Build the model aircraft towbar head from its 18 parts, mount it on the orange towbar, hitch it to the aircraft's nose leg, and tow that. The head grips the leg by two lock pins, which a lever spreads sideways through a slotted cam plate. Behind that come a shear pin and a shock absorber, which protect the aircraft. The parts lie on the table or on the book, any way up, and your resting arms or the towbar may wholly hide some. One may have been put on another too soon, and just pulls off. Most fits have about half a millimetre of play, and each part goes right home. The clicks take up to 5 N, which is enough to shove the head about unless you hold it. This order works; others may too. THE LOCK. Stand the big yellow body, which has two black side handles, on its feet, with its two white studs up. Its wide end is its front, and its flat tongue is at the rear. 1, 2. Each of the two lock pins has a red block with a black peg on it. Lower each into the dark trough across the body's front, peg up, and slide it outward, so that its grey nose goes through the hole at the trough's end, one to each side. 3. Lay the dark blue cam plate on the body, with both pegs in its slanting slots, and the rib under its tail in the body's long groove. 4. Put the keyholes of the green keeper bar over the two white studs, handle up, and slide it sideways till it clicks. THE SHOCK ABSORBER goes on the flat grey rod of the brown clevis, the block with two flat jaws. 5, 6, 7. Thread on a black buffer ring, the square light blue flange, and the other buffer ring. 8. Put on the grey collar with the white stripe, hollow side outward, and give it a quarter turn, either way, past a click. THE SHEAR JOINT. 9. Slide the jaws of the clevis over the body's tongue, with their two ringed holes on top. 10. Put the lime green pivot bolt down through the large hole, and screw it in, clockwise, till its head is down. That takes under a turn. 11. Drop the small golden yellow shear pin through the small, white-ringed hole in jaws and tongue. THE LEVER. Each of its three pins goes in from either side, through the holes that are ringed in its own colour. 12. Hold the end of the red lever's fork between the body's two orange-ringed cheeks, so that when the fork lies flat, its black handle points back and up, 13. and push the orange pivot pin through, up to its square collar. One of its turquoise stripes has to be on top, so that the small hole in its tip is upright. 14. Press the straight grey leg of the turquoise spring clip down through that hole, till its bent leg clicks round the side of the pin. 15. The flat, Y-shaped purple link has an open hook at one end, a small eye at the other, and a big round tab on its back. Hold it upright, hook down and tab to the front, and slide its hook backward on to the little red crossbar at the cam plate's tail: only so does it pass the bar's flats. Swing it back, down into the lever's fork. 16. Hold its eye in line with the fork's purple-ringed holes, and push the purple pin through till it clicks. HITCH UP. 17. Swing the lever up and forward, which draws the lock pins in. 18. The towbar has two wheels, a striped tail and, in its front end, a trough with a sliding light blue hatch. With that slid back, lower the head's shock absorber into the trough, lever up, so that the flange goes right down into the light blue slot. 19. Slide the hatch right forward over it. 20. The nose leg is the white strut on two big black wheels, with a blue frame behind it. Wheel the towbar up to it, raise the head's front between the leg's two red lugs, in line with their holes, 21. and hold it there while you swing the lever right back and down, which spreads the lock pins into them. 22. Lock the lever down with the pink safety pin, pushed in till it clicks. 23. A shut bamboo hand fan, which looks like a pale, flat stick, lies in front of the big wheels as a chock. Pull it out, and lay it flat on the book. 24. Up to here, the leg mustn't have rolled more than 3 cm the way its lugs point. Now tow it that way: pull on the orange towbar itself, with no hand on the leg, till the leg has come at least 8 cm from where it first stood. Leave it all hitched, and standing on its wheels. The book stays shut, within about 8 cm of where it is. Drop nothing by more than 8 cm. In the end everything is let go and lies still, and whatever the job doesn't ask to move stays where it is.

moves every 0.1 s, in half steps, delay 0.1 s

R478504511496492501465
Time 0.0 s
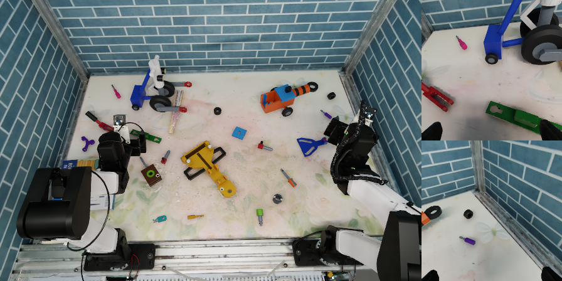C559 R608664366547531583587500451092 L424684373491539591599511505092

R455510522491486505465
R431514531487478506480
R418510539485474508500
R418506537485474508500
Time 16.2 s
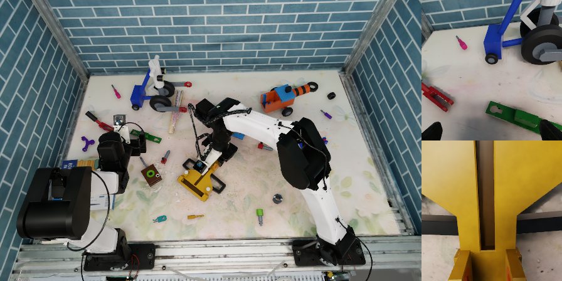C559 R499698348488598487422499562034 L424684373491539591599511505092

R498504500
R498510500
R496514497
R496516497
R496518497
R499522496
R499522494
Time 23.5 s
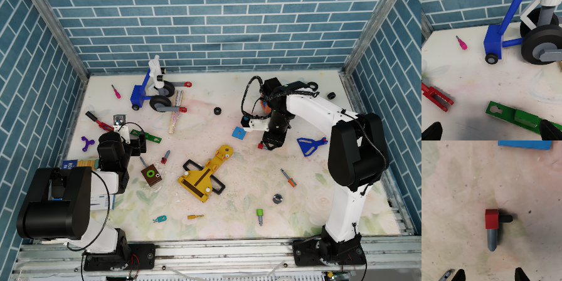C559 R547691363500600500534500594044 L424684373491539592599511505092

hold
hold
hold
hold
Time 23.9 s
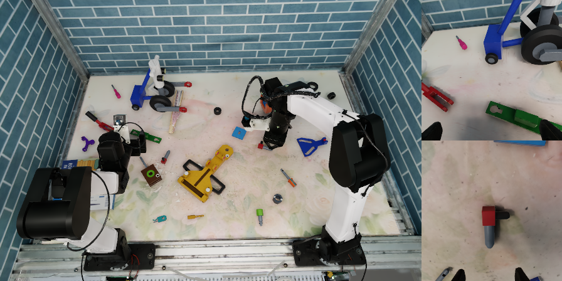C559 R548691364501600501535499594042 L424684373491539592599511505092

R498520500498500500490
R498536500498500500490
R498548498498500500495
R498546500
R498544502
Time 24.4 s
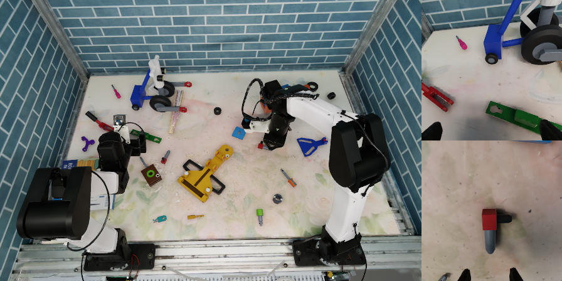C559 R548695363501600501535499594035 L424684373491539592599511505092

R497542504
R498544502
R500536500
R500534500
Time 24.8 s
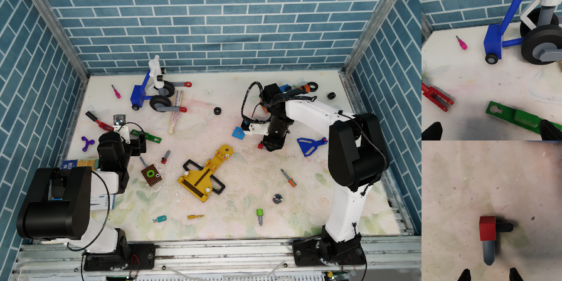C559 R548698364500600502535498594035 L424684373491539592599511505092

R500534498
R501540496494500499500
R501540494492500499500
R501534494494500499500
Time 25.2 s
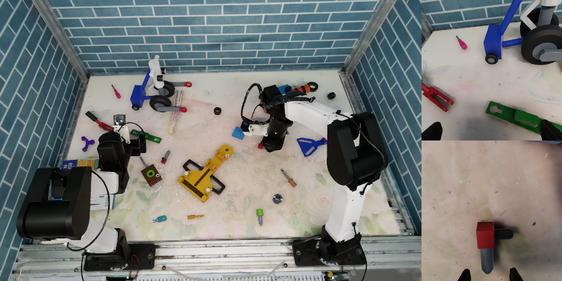C559 R548700364500600502535498594035 L424684373491539592599511505092

R501526496494500499500
R501522496
R499520496
R499520496
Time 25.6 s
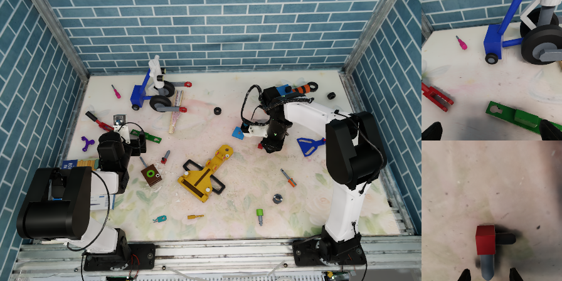C559 R548701364500600502535498594035 L424684373491539592599511505092

R499518496
R498510498
hold
hold
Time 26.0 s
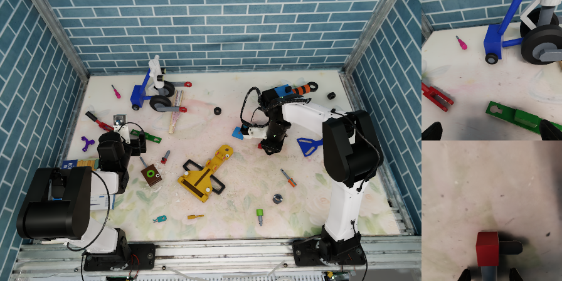C559 R548703363501600500535500594035 L424684373491539592599511505092

hold
R498500500500500500466
R498498500500500500466
R498498500500500500486
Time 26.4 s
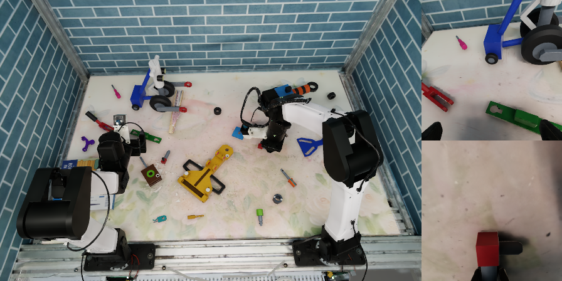C559 R548703363501600500535500594011 L424684373491539592599511505092

R498500500500500500490
R498498500500498500490
R498498500500498500490
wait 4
R493486505504494499490 L512502512495508503460
R489472509508490497490 L525504522489516507460
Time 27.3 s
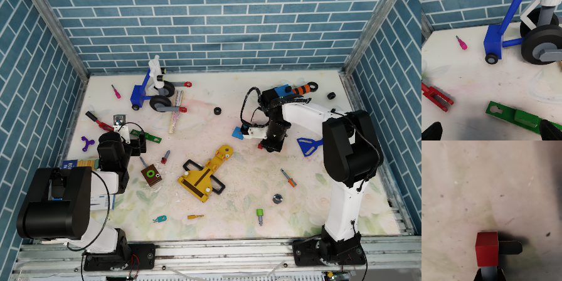C559 R548703363501600500535500594011 L424685373491540591599511505074

R481466520519480493490 L545506539481528509460
R472462526528472488490 L560510547474536513474
R465460533536466485490 L573520541468544516483
R464456543544466486490 L576528531463548517495
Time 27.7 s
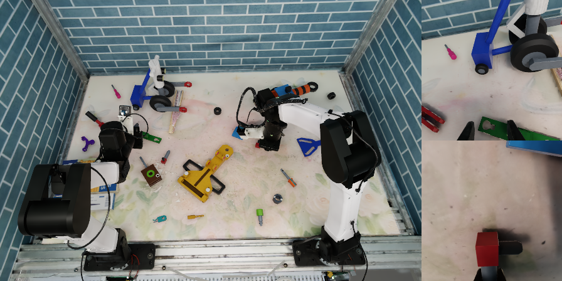C559 R544702365504600506525493597011 L430681382501544590598516492027

R463454547548466487490 L578530519461550517500
R463456545551466485490 L579528513461550517500
R460456543551468485490 L580522503462552515500
R456452542553468485490 L581518497462552513500
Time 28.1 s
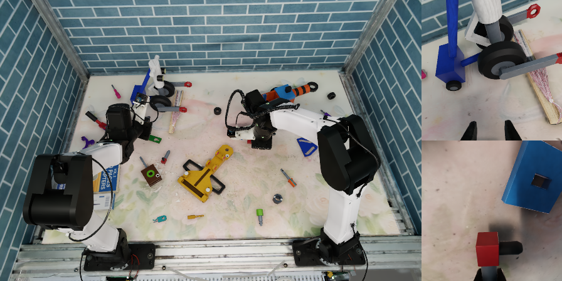C559 R536699369507596528504472596011 L443680388518558580591521465027

R453444544555470485490 L581514487462554511500
R451438544557470486490 L582510479462554511500
R448432541559472486490 L581506469462556509500
R446426537558474488490 L580502461463556507500
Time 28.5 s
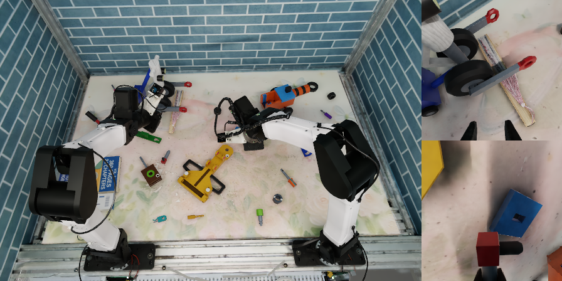C559 R527695372507588548486453587011 L454677389532568566579520441027

R443418532560478488490 L579496453463556505500
R443412528562480491490 L579490444463558503500
R443404520564482493490 L578482436465558501500
R443398514566484493490 L577478428464558499500
